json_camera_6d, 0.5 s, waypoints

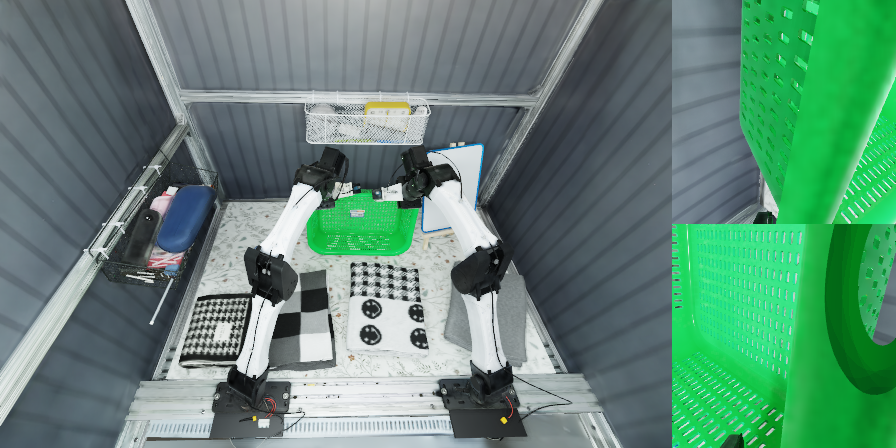R 218 -88 920, -9 11 99, -8 -99 10, 42. L -48 -92 894, -9 2 100, 12 99 -1, 15. Camera 864, 1 -65 -76
{"right": {"position": [0.218, -0.088, 0.920], "rotation": [-0.993, 0.071, -0.096, -0.080, -0.992, 0.099], "gripper": 0.042}, "left": {"position": [-0.048, -0.092, 0.894], "rotation": [0.988, -0.120, 0.096, 0.121, 0.993, -0.012], "gripper": 0.015}}

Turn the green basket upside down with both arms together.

{"right": {"position": [0.222, -0.100, 0.917], "rotation": [-0.993, 0.082, -0.086, -0.086, -0.995, 0.056], "gripper": 0.011}, "left": {"position": [-0.047, -0.085, 0.897], "rotation": [0.993, -0.081, 0.087, 0.085, 0.995, -0.045], "gripper": 0.000}}
